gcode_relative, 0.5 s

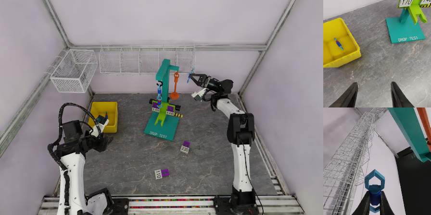R 581 -125 318, 29 92 26, -74 4 67, 15. L 268 315 205, 64 -30 -70, -44 -90 -2, 52. Camera -102 56 877, 63 -1 -77, -1 -100 1

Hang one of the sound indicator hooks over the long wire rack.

T1 G91 G1 X0.6 Y0.8 Z-0.9 A0.3 B0.3 C0.2 S0.1
T2 G91 G1 X0.0 Y0.0 Z0.0 A0.0 B0.0 C0.0 S51.9
